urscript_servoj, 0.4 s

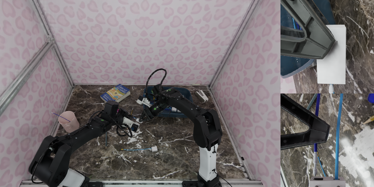R joints 27 116 99 -61 -46 -11, 323 2 149, -23 71 -67, 59 -44 -67, 24. L joints -27 84 50 -4 20 92, 343 65 143, 49 -65 -58, -54 30 -79, 1. Camera -133 39 890, 66 -3 -75, -2 -100 3
servoj([0.4708, 2.0289, 1.7294, -1.0733, -0.7990, -0.1901]) # right
rq_move(187) # right
servoj([-0.4752, 1.4657, 0.8661, -0.0615, 0.3548, 1.6094]) # left
rq_move(253) # left

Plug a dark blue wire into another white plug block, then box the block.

servoj([0.4708, 2.0289, 1.7294, -1.0733, -0.7990, -0.1910]) # right
rq_move(220) # right
servoj([-0.4893, 1.4639, 0.8588, -0.0446, 0.3130, 1.5776]) # left
rq_move(255) # left
